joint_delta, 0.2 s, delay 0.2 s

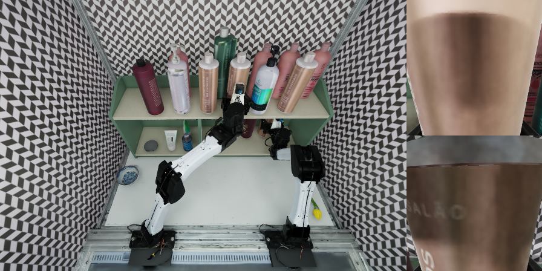R joints -4 127 69 67 -8 1, 598 -316 188, 99 8 12, 8 -100 0, 73. L joints -49 122 124 9 -42 8, 485 -68 448, 99 -10 12, -10 -100 0, 73. Camera -110 65 899, 63 1 -78, 0 -100 -1

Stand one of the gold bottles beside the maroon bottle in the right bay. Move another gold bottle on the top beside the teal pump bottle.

R499500498487497498522 L500499504498503496521
